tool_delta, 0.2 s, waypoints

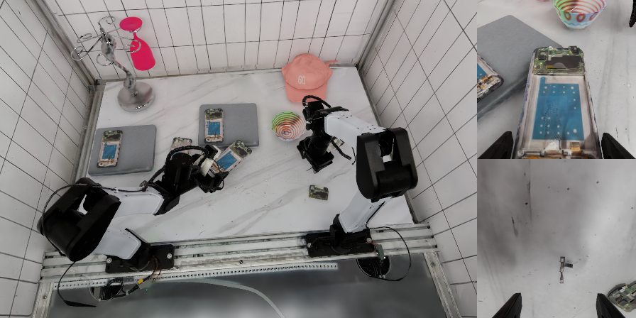R 236 862 446, -1 100 -5, 49 -4 -87, 61. L -81 828 418, 62 50 60, 70 0 -72, 73. Camera 901, -1 88 48, 100 1 0

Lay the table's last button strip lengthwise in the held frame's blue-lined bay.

R502500498501501500501 L499500499499500500459
